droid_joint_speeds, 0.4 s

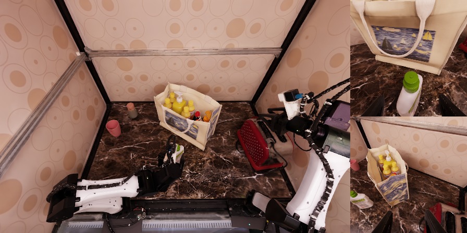R joints -25 65 102 -76 -52 -34, 250 -295 438, 81 44 -39, 48 -87 1, 46. L joints -75 62 35 -5 -51 -26, 208 58 195, 89 -30 -34, -31 -95 0, 77. Camera -129 60 881, 64 -1 -77, -1 -100 0

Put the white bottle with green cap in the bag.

[0.01, 0.00, 0.04, -0.04, 0.01, 0.00, 0.50, 0.00, 0.00, 0.00, 0.00, 0.00, 0.00, 0.18]
